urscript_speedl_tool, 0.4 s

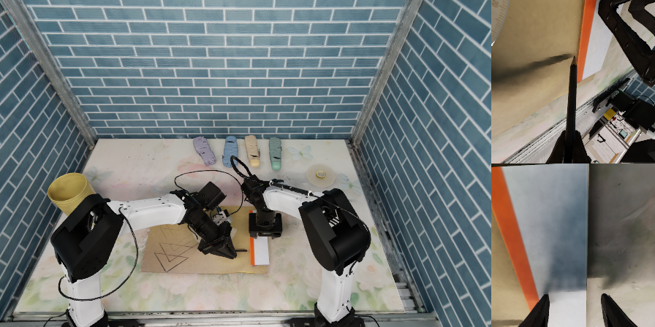R 70 840 419, 1 100 0, 100 -1 -1, 50. L -32 792 334, 62 70 -35, 77 -63 10, 6. Camera 862, 1 75 66, 100 -1 0

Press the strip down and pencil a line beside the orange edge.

speedl(in_tool([0.000, 0.000, 0.000, 0.00, 0.00, 0.00]), a=5) # right
rq_move(120) # right
speedl(in_tool([0.095, 0.010, -0.030, 0.00, -0.01, 0.00]), a=5) # left
rq_move(255) # left
